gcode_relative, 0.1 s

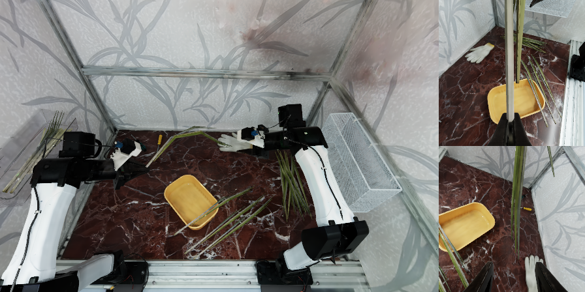R 337 -129 370, 30 81 -51, 89 -5 44, 44. L 241 183 352, 36 -79 -50, -91 -42 1, 6. Camera -109 -39 895, 64 -2 -77, 0 -100 3

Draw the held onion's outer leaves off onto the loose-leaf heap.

T1 G91 G1 X2.3 Y3.2 Z-2.8 A0.0 B0.0 C0.0 S45.3
T2 G91 G1 X-0.4 Y-0.4 Z1.0 A0.0 B0.0 C0.0 S3.7
